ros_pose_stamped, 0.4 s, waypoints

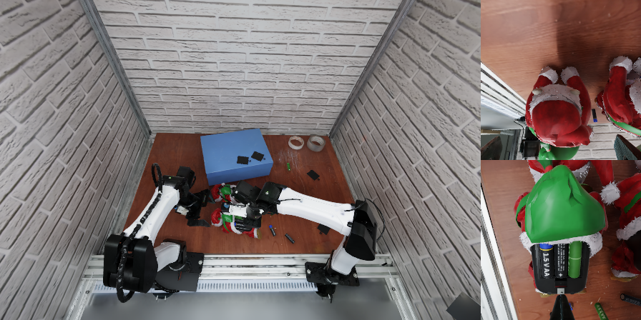R 152 46 136, 8 22 -97, 100 -5 7, 0. L 164 197 126, -1 -57 -82, 100 -5 2, 94. Camera -135 83 886, 61 1 -79, 7 -100 4
right_pose: {position: {x: 0.1515, y: 0.0465, z: 0.1360}, orientation: {x: -0.718, y: -0.686, z: -0.102, w: 0.052}}
right_gripper: {position: 0.0000}
left_pose: {position: {x: 0.1637, y: 0.1965, z: 0.1262}, orientation: {x: 0.693, y: 0.656, z: -0.209, w: 0.213}}
left_gripper: {position: 0.0936}

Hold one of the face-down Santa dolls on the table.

right_pose: {position: {x: 0.1516, y: 0.0466, z: 0.1360}, orientation: {x: -0.718, y: -0.686, z: -0.103, w: 0.052}}
right_gripper: {position: 0.0003}
left_pose: {position: {x: 0.1608, y: 0.1963, z: 0.1262}, orientation: {x: 0.691, y: 0.658, z: -0.215, w: 0.207}}
